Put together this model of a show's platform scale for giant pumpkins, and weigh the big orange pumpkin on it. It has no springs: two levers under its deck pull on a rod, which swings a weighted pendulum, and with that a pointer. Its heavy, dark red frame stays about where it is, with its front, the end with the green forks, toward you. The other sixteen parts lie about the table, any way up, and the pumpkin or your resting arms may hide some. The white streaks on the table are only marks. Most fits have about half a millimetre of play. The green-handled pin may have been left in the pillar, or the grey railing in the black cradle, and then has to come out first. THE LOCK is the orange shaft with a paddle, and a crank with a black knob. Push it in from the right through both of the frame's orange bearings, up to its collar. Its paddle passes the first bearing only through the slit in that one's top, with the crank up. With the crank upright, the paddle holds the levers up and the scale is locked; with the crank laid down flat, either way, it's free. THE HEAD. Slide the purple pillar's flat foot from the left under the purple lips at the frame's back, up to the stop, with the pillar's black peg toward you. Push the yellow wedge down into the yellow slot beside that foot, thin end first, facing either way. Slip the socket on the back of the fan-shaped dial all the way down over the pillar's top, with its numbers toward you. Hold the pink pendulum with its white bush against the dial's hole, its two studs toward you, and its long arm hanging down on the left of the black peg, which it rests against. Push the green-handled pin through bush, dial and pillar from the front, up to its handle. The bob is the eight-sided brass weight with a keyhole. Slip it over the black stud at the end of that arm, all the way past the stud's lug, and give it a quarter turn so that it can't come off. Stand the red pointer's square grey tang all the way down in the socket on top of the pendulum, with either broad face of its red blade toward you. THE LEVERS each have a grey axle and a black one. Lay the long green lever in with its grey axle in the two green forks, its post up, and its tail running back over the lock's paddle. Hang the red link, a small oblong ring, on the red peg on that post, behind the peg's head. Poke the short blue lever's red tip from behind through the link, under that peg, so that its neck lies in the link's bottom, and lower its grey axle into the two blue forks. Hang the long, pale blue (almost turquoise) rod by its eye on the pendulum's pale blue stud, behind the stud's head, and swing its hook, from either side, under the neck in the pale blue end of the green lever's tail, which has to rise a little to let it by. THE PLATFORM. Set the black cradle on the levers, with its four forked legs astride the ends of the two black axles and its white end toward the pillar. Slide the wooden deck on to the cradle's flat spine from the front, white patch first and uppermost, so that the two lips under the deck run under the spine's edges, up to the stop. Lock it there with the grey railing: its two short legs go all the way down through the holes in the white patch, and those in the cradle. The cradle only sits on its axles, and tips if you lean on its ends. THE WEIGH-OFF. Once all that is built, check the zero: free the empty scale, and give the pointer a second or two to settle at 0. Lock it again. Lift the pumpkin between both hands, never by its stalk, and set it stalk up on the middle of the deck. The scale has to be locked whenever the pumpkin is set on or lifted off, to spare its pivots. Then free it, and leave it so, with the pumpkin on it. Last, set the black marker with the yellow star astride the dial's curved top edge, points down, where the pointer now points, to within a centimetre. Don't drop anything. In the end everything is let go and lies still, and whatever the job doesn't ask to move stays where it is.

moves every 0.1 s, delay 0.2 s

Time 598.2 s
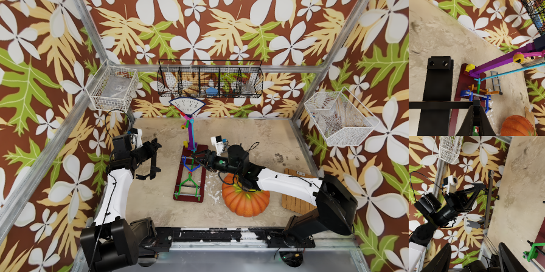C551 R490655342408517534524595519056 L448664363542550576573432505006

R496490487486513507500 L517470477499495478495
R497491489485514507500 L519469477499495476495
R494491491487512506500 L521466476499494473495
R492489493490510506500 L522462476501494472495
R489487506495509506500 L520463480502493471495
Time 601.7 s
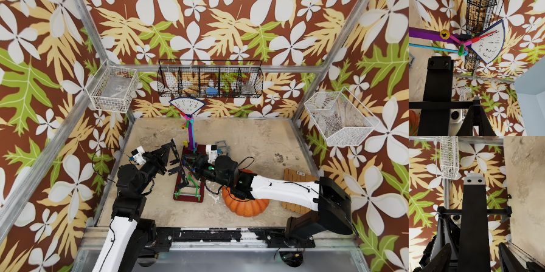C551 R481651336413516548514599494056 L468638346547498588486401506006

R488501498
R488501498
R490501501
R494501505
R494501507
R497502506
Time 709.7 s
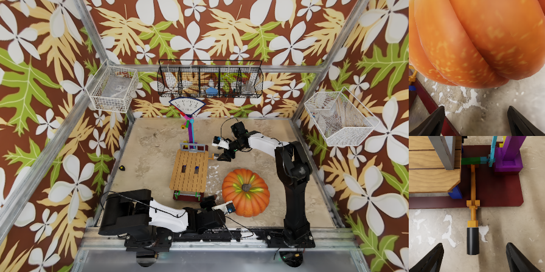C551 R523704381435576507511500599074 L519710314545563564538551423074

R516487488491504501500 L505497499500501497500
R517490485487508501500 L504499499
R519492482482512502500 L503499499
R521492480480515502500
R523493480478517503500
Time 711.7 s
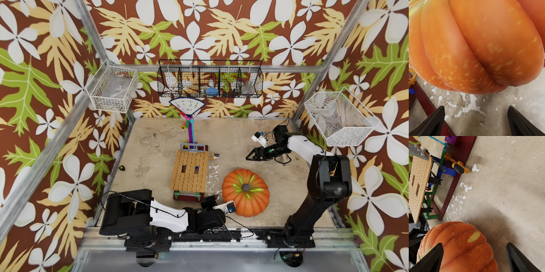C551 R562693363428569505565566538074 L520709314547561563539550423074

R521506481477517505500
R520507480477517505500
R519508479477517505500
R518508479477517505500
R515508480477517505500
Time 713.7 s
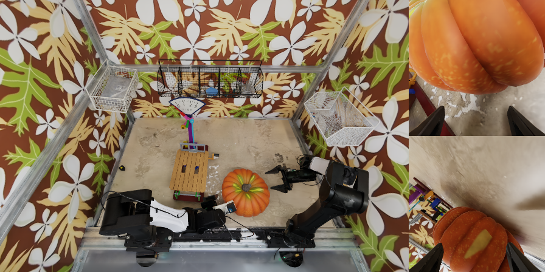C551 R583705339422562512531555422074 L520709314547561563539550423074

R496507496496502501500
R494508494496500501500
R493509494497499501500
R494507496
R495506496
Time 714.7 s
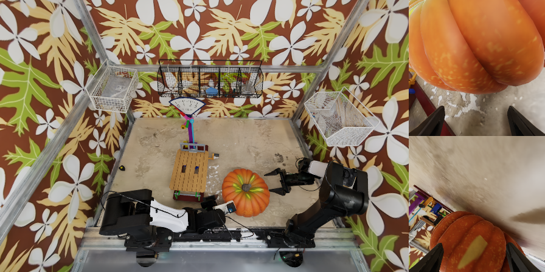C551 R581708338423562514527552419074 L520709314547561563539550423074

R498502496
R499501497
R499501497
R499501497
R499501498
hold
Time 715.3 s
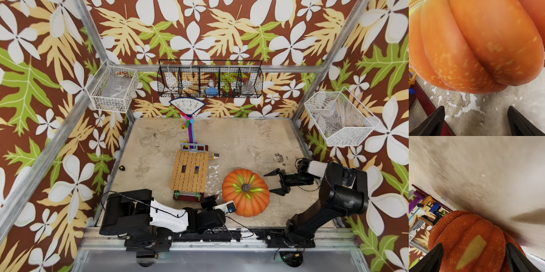C551 R581708337422561513527551418074 L520709314547561563539550423074

hold
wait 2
R497500498 L504500501
R492501496 L508500503
R488501495 L512499504
R488499497 L517495505
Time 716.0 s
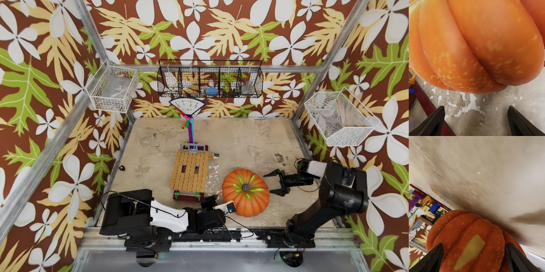C551 R579709336422561510528549417074 L520710314546562563538550423074

R493496502504501499500 L517491505500500497500
R496496504504502499500 L517491505500501496500
R496497503503502500500 L516491504500501496500
R495497502503501500500 L516492504500501496500
R495496502502501501500 L517488503500501494500
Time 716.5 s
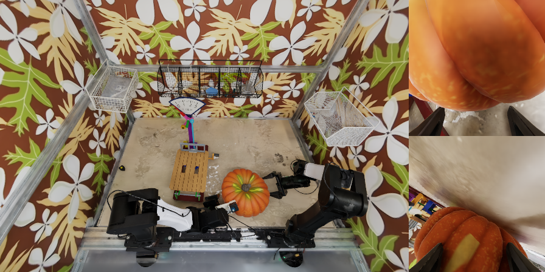C551 R576709333422561508528548417074 L522711315545563563538551423074

R496495501 L518486502500501492500
R497495501502501502500 L517485502500501492500
R498496502503501501500 L515486502500501493500
R499496503503501501500 L514487502500501493500
R499496502 L513488502500501494500
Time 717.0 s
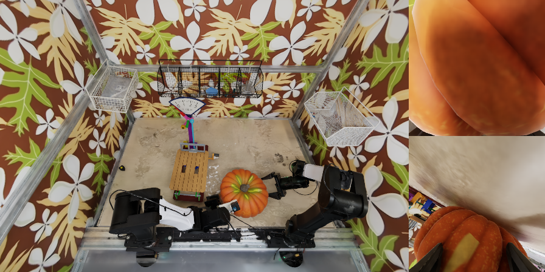C551 R574709332421561508528547416074 L524710316547562563538550422074

R499496503 L512489502500500494500
R499496503 L512489501501500494500
R499497503 L512488501501501494500
R499497502 L512489501501501494500
R499498502 L512489501500500494500
L511490501500501495500
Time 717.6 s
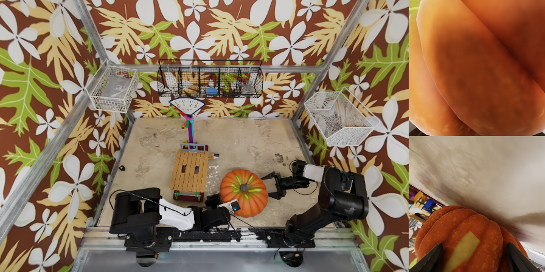C551 R574709333421561510528549417074 L525710316547562563539550422074

R499499499 L510491500500501495500
R498499498 L509492500500501495500
R498499497 L509492500500501496500
R498499497 L508492500500500496500
R498499497 L508493500500500496500
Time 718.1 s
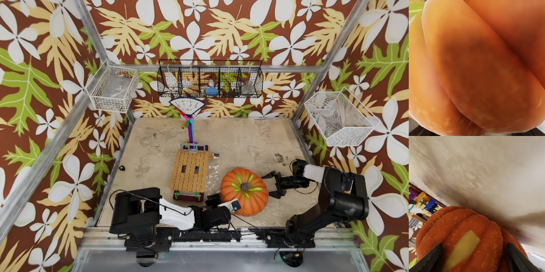C551 R575709334422561511528551418075 L525709316547561563539550423074

R497499496497500502500 L506494500500500496500
R496498495497499502500 L505495501500500496500
R497498495497499502500 L505495501500500496500
R497498495497499502500 L505495500500500497500
R497498495497500502500 L506495500500500497500
R497498495497500502500 L505495500500500497500
R497499495497500502500 L505495500500500496500
R497498495497499502500 L505495500500500497500
R497498495497499502500 L505495500500500497500
R497498495497500502500 L505495501500500497500
R497499495497500502500 L505495501500500497500
R496496495497500502500 L506492501500500497500
R495493495497499502500 L507489501500500497500
R495487494497499502500 L507484500500500497500
R495482494497499502500 L507478500500500496500
R494480493496499502500 L506476500500501496500
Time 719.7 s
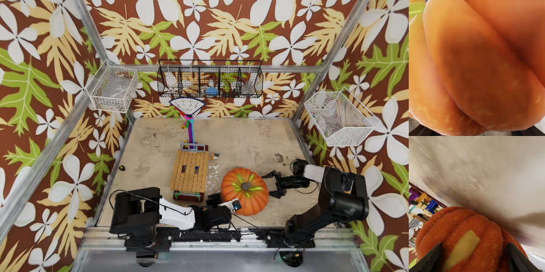C551 R575708335422561512527551419075 L526708317547561564539550423074

R494480491495499503500 L505475499500501496500
R494486491495499503500 L505480498499501496500
R493490490495499503500 L504485498499501496500
R493493490495499503500 L504489498499501496500
R493494490495499503500 L505489498499501496500
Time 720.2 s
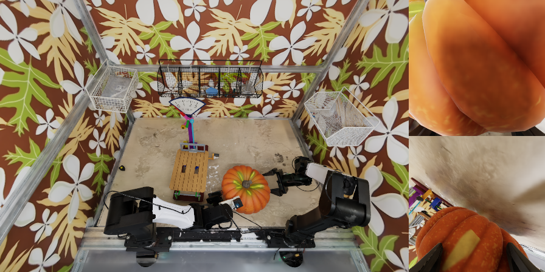C551 R576704335422562513528552419075 L526704317546561564540551423074

R493495491495499503500 L505489498499501496500
R494495491495499503500 L505489498500501496500
R494495491495499503500 L505489498500501496500
R494495491495499503500 L505489498500501496500
R494495491495499503500 L505489498500501496500
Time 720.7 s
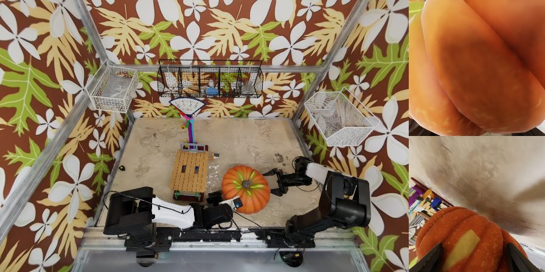C551 R575703335422562513528552419075 L526704317546561564540551423074

R494495491495499503500 L505489498500501496500
R494495491495499503500 L505489498500501496500
R494495491495499503500 L505489498500501496500
R494495491495499503500 L505489498500501496500
R494487491495499503500 L505482497500502496500
R494480491495499503500 L506474496500502495500
R494468491496499503500 L506463496500502495500
R494461491496499503500 L506455496500502496500
R493457490495499503500 L505452496499502496500
R492456488494499503500 L503452495499502497500
R491455485493499504500 L502455495
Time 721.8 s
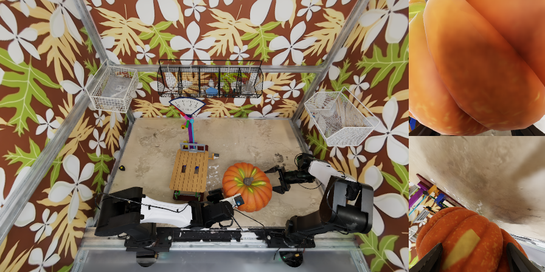C551 R576694336423562514528553420075 L527693317547560564541550424074

R491455483492499504500 L500457495
R490455483492498504500 L498459497
R489454483492498504500 L497460498
R484459484492498504500 L492465499
R479463485493498504500 L486472501
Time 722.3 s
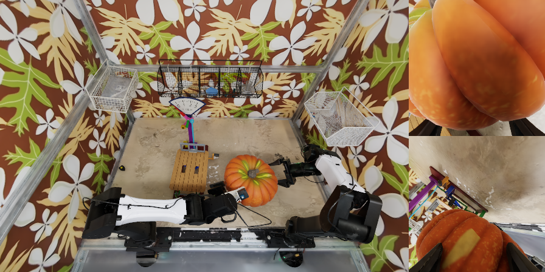C551 R576679337423562515527553420075 L528676317549559564541549423074

R468472488493498505500 L475485504
R461479492494497505500 L467494508
R455484497496497505500 L462500512
R453487501498497504500 L460506515502499503500
R453488503500497504500 L459511516503498503500
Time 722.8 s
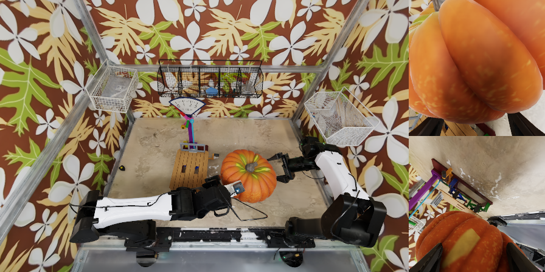C551 R568672338423563512527549417075 L520665318553559561540546421074

R453490503500497504500 L460512516503498503500
R454492504501497503500 L462510515502499502500
R454493506502497503500 L463507515
R454493508503497502500 L465505515503500500500
R454494509503497502500 L466504515503500500500
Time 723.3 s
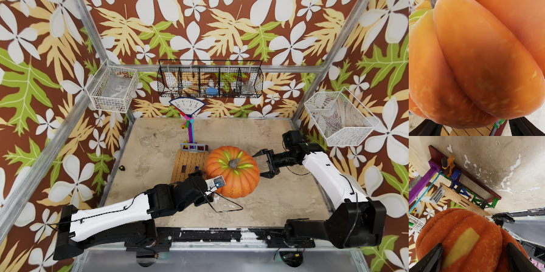C551 R552670341422561510527547416075 L504667323550561561539547421074

R454495511503497502500 L467504515504500499500
R454495513504497502500 L467502515504500499500
R453491514505497503500 L470502514504501498500
R452486515508496504500 L472502512503503498500
R452483515509495505500 L477506509502505499500
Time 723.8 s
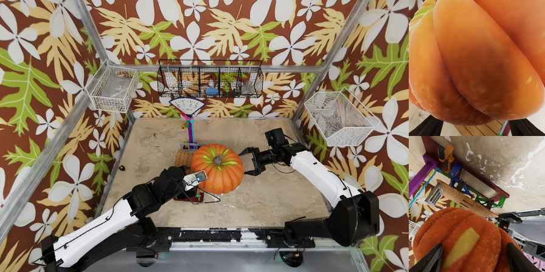C551 R539672344423563507527543414075 L487666329547560564541550424074

R451481515510495506500 L481509505500507500500
R452478516511495507500 L485514501498510500500
R451475517513494509500 L487518497496511500500
R450471519514494509500 L488519494495512499500
R450470521516494510500 L491521491493514499500
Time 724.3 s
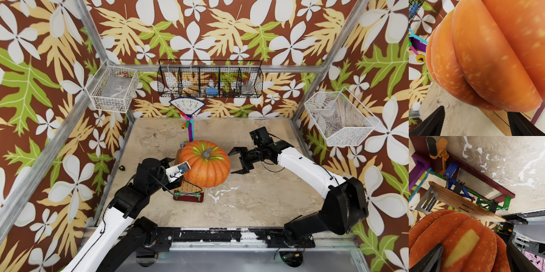C551 R527675346426567504528536411075 L471662337542555572546556431074

R449469523517495510500 L492523490491514498500
R449469524517496510500 L493525488490515498500
R449472526517496510500 L494528488489515496500
R451474528518497511500 L498527487489515495500
R459475526518498511500 L507525483489515494500
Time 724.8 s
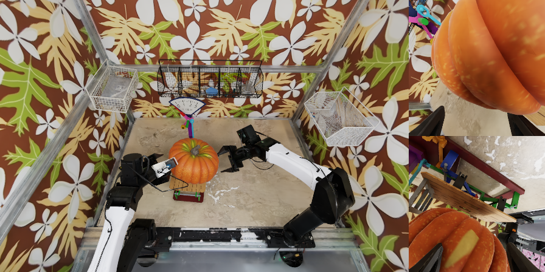C551 R516676348426567501531535411075 L458663342538555574544560433074

R468478527518499510500 L515527482489514492500
R474479529518499510500 L517529481489512492500
R478481532518500510500 L516532482489509492500
R479482531518500510500 L514536483488507492500
R482483530517500509500 L512540483486506493500
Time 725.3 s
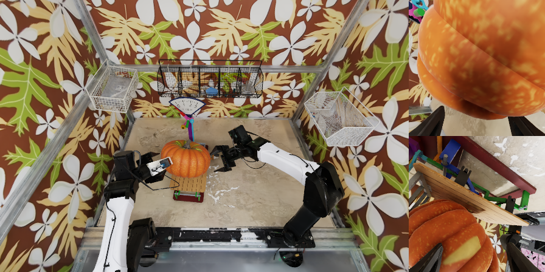C551 R510678349425566499532535412075 L456665344544554572539561431074

R483486529517500508500 L512541482485505494500
R485488528516500507500 L514541481485506494500
R485490527516500507500 L514544480484506494500
R486491526515500507500 L514544479484506493500
R486489524515500506500 L514544477483505493500
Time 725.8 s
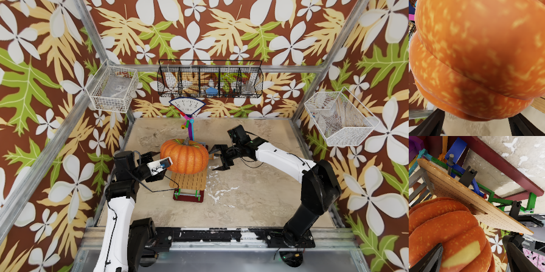C551 R509679351423564501531538413075 L455666346544551574538564433075

R486489522515500506500 L515543475482505493500
R487488521515500506500 L515542474481505493500
R487488521515500506500 L515543474480505493500
R487489521515500506500 L515543474480505493500
R487488520514500506500 L515541473480505493500
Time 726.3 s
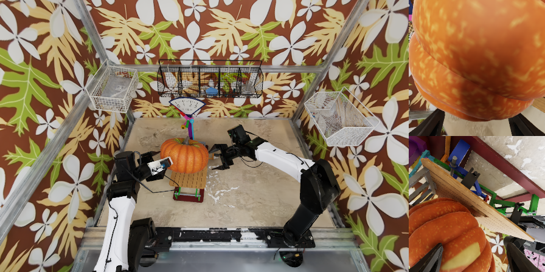C551 R508679352423564502530539413075 L455666347544550575538565434075

R487488517513499506500 L515539472480506494500
R488488514511499505500 L515538472480506494500
R488487511510498505500 L515537472480506494500
R488486509509498506500 L514535473481506494500
R488483507509497507500 L513529476483505495500
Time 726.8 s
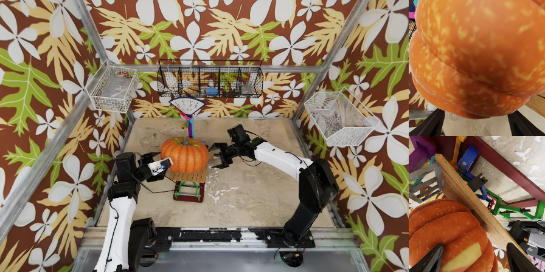C551 R508681356424565506529542414075 L455669347544551574539563433075

R487481506509497507500 L513523479486505495500
R487481505509497507500 L512521480487505495500
R486481505509496507500 L512520480487505495500
R487481505508496507500 L512520481487505495500
R487481504508496508500 L512519481488505496500
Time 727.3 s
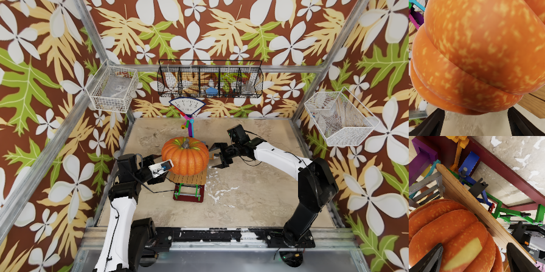C551 R509681356424565507528543414075 L456672345545554571540560430075

R487481504508496508500 L512519481488505496500
R487481504508496508500 L512518481488505496500
R486481504508496507500 L512518482488505496500
R486482504508496507500 L512518482489505496500
R487481504508496507500 L512517482489505496500
R487481504508496507500 L512517482489505496500
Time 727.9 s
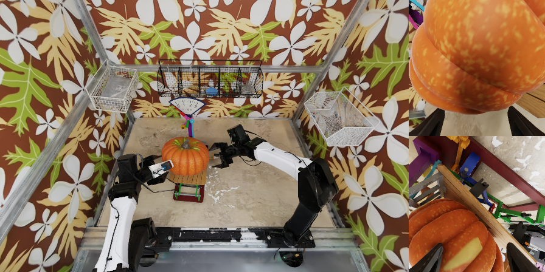C551 R509681357424565508528543414075 L456672345545555571540559429075

R486481504508496508500 L512517482489505496500
R486481504508496508500 L512517482489505496500
R486481504508496507500 L512517482489505496500
R487481504508496507500 L511517482489505496500
R487482504508496508500 L511517482489505496500
R487481504508496508500 L512517482489505496500
R500500500500500500500 L500500500500500500500
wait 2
R499498501 L501503497
R499498502 L501505495497500500500
R498496503 L502507493495500499500
R496495503503500502500 L502509491494501499500
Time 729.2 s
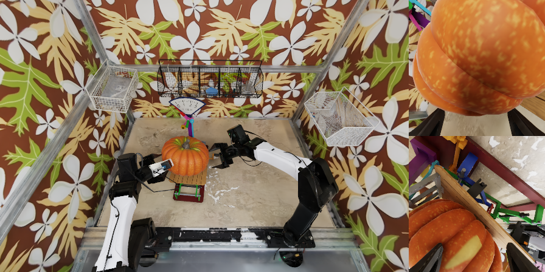C551 R509682356425566507529542414075 L456672346545553572539560431075

R495493503503499503500 L503510490493501499500
R494492503504499503500 L503511489492501498500
R493490504505499504500 L505512487492502498500
R492489504505499504500 L507512487492503498500
R491488504506498505500 L507512486492503497500
R490486504506498505500 L508513486491503497500
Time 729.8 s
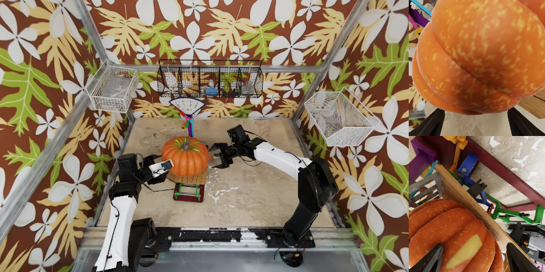C551 R509682356425566507529542414075 L456673345545555570540558429075

R489485504506497506500 L509513485491504497500
R488484504507497506500 L509513485491504497500
R487483504507497507500 L510513484491504496500
R486482503507497507500 L510513484492505496500
R486481503507496508500 L511512484492505496500
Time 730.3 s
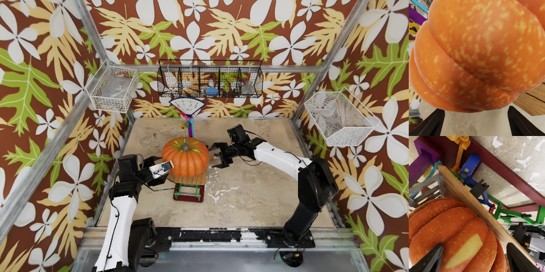C551 R509681357425565508528544415075 L456675344545558568540554427075

R485480503508496508500 L512511484492506496500
R485480502507496508500 L511510486493505496500
R486481501507496508500 L511509487494505496500
R486481501507496507500 L511509488494505496500
R486482501506496507500 L510509488494505496500
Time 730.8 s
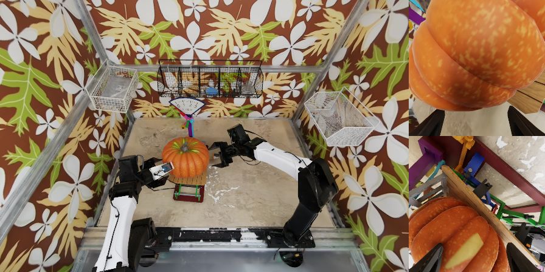C551 R508681358424565509528545415075 L456676342545560566541552425075

R486482501506496507500 L510509488494505496500
R486482501506496507500 L510509488494505496500
R486482501506496507500 L511508488494505496500
R486482501506496507500 L511509488494505496500
R486482501506496507500 L510508488494505496500
R486482501506496507500 L510508488494505496500
R486482501506496507500 L511509488494505496500
R486482501506496507500 L511508488495505496500
R486482501506496507500 L510508488495505496500
R500500500500500500500 L500500500500500500500
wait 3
R498497500501499501500 L502501499
R496496499 L502502498499502499500
R495494499502498502500 L504502497
R493492499503498503500 L506503496499503499500
R492490499503497504500 L507503495499504498500
R490488499504497505500 L508504495498504498500
R489486499504496505500 L508505494498505497500
R488485499505496506500 L509505493498505497500
R488485499505496506500 L509505493498505497500
R488485499505496506500 L509505493498505497500
R488485499505496506500 L509505493497505497500
R488485499505496506500 L509505493498505497500
R488485499505496506500 L509505493498505497500
R488485499505496506500 L509504493498505497500
R488485499505496506500 L509505493497505497500
R488485499505496506500 L509505493498505497500
R488485499505496506500 L509505493498505497500
R488485499505496506500 L509504493498505497500
R488485499505496506500 L509505493497505497500
R488485499505496506500 L509505493498505497500
R488485499505496506500 L509505493498505497500
R488486498505496506500 L508505492498505497500
R489488496504496505500 L506506492498504498500
R489489495504496505500 L506506490498504498500
R490491493503497504500 L506507489498504498500
R491493491503497504500 L505507487498504498500
R492494489502497503500 L505508486498503498500
R493494487502497503500 L505509485497504498500
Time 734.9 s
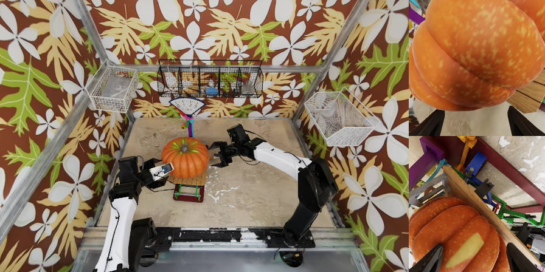C551 R508681358424564510528546416075 L456677341545559567541553426075

R494493485501498502500 L506510484497504497500
R494493484501498502500 L506510484496504497500
R495493485 L506511483496504497500
R496493486 L506512483496504497500
R496494487 L506512483496504497500
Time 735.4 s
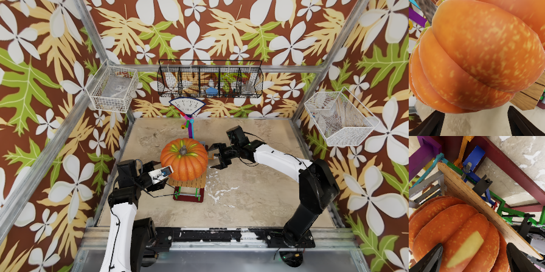C551 R506681355423563509529548417075 L455677339544559568541555427075

R496494487 L507512483496504497500
R497494488 L507512484496504496500
R497495489 L508512484496504496500
R497495489 L508511484496505496500
R498496489 L508511485495505496500
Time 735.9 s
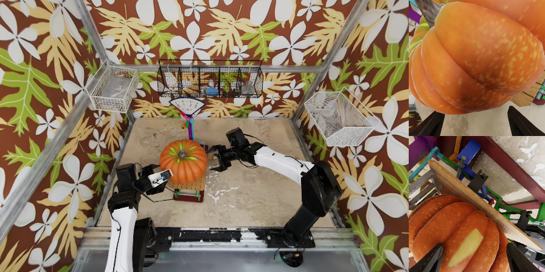C551 R506680352422562509529548417075 L455679336543558569541556428075

R498496490 L509511485495505496500
R499496491 L509510487495505496500
R499496493 L510509488496505495500
R499496494 L510508489496505495500
R499496494 L510507489496505495500
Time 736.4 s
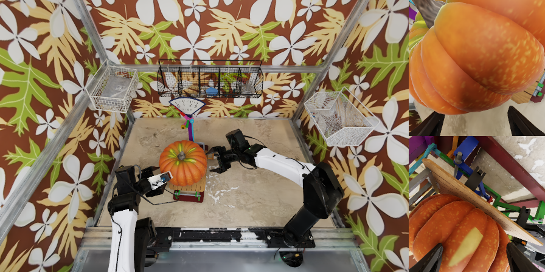C551 R505680351422562509529549418075 L454680335543559569540555427075

R499496494 L510507489496505495500
R499496494 L510507489496505495500
R499496495 L510507489496505495500
R499496495 L510507490496505495500
R499496495 L510507490496505495500
R499496495 L510507490496505495500
R499496495 L510507490496505495500
R499496494 L510507490496505495500
R499496494 L510507490496505495500
R498496494 L511505490496505495500
R498495495 L511504490496505495500
R500495496 L513502490496505495500
R502494497 L515500491496505495500
R504494496 L517500491496505495500
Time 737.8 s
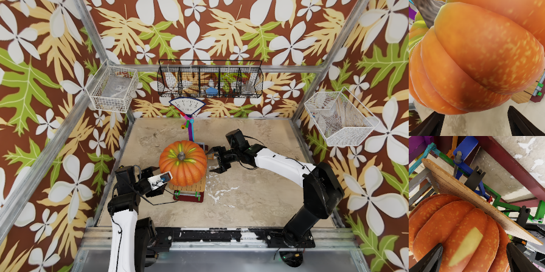C551 R505680351422562509529548417075 L454680334543559569540555427075

R505494496 L517501491496505496500
R505493495 L517502490496505496500
R505492494 L517503490496505495500
R506493494 L517503491496505495500
R506493494 L517504491496505495500
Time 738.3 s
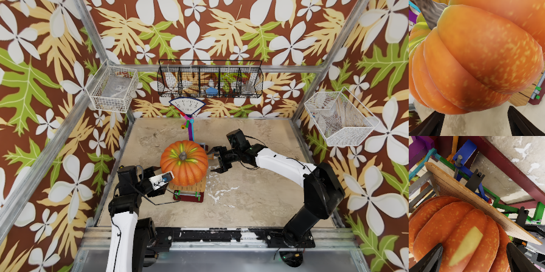C551 R507681351423563510528548417075 L456679334543559569540555427075

R506493493 L516504492496505496500
R506493493 L516505492496505496500
R506493492 L515506492496505496500
R507493492 L515506492496505496500
R507494492 L515506492496505496500
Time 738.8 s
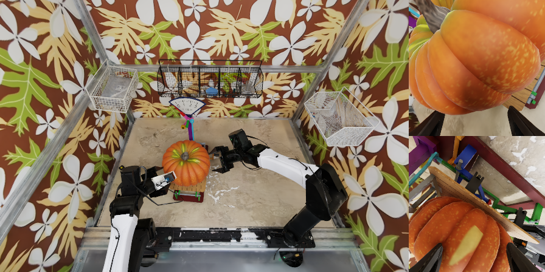C551 R509680351423563511527548417075 L459678334544559568541555427075

R507494491500498502500 L515507493497505497500
R505494491499498502500 L513507493497504497500
R503494491499498502500 L510507494497504497500
R501494492499497502500 L508507494497504497500
R501494492499497502500 L508507495497504497500
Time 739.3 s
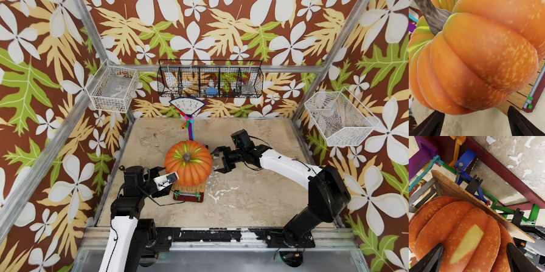C551 R511680351423563512527548417075 L461678333544559568540554426075

R501494492499497502500 L508507494497504497500
R501494492499497502500 L508507494497504497500
R501494492499497502500 L508507495497504497500
R500494493499498502500 L508507495497504498500
R499495496 L507507494497504498500
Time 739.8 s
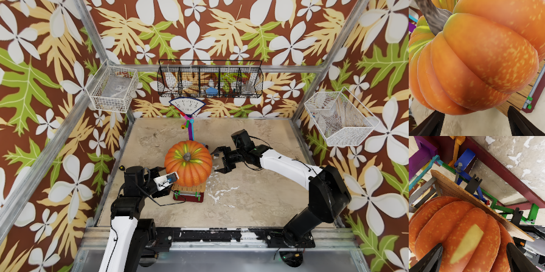C551 R512680350423563511527548417075 L462678333545559568540554426075

R498496497 L507507495497504498500
R497497498 L506507495497504498500
R497497498 L506507495497504498500
R497497498 L507507495497504498500
R497497498 L507507495497504498500
R497497498 L506507495497504498500
R498497498 L506506495497504498500
R497497498 L507506495497504498500
R497497498 L507507495497504498500
R497497499 L506507495497504498500
R498498499 L505506496498503498500
R498499499 L504505497498502499500
R500500500500499501500 L500503498499501499500
R502501500500500500500 L496502499500500500500
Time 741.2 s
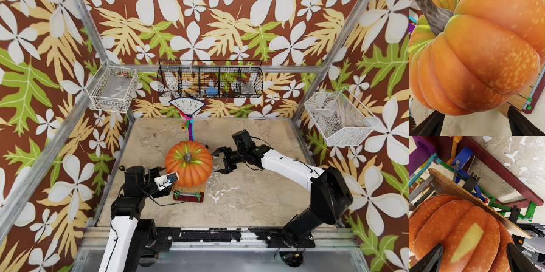C551 R512680350423563510528548417075 L462678333545558568540554426075

R505500501 L494501498
R509500503 L492501497
R513501507501503498500 L490501496
R519502510502504497500 L487501495
R519505514501506496500 L488502495
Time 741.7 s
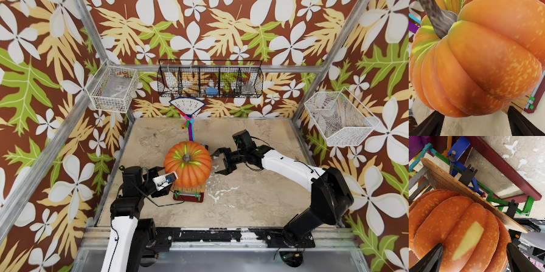C551 R511678346420560505531548418075 L461678333547556568540555427075

R523508517501509494500 L487501496498498502500
R525510520501511492500 L487498496498498503500
R527511521501512492500 L484498497498497503500
R526511521500512492500 L485498498498496503500
R526512521500512491500 L486500497498496503500
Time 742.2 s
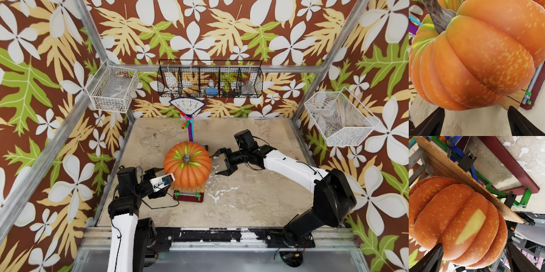C551 R512675345418557501533550420075 L458678332549556567539554426075

R526513521500512491500 L486500496498497503500
R526513521500512491500 L484500497498496503500
R524512521501512492500 L487500497497496503500
R522512520501512491500 L491501497497497503500
R520513519500511491500 L492501497497497503500
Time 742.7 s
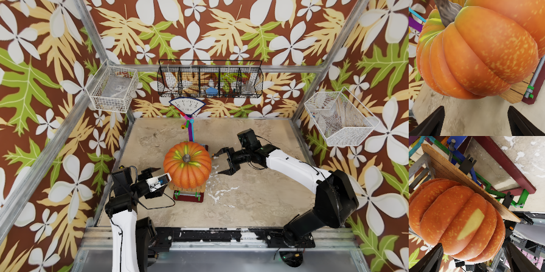C551 R515675345417556501533550420075 L455677332549556567539555426075

R519513520500512491500 L492501498497496503500
R519513520500512492500 L491501498497495503500
R519512521501512492500 L491501498497495503500
R517512519501511492500 L491501499497495503500
R513512515501509492500 L493503499498496502500
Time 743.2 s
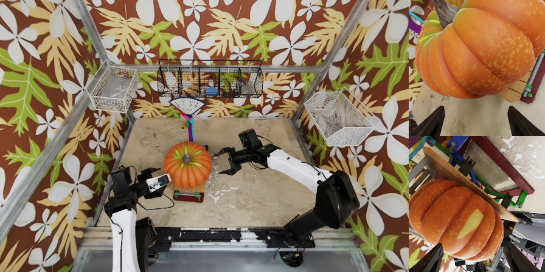C551 R517675346418557503532550419075 L455677331549556566538555425075

R508510510501507493500 L495503500498497502500
R506508508501506495500 L497503500
R504505506501504497500 L498501500
R502503504500502498500
R501501503
